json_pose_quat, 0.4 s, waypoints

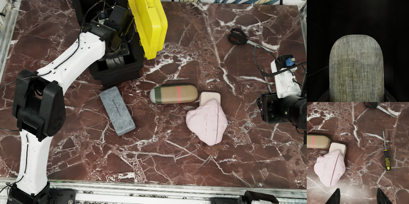R 268 -313 242, 50 9 -86, 18 -98 0, 51. L 497 135 61, 40 14 -91, 32 -95 -1, 60. Camera 18 -37 891, 34 2 -94, 5 -100 -1
{"right": {"position": [0.268, -0.313, 0.242], "rotation": [0.024, -0.961, -0.085, -0.260], "gripper": 0.051}, "left": {"position": [0.497, 0.135, 0.061], "rotation": [0.040, -0.964, -0.157, -0.212], "gripper": 0.060}}

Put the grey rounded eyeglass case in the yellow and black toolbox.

{"right": {"gripper": 0.052}, "left": {"position": [0.492, 0.132, 0.029], "rotation": [0.032, -0.966, -0.159, -0.203], "gripper": 0.049}}
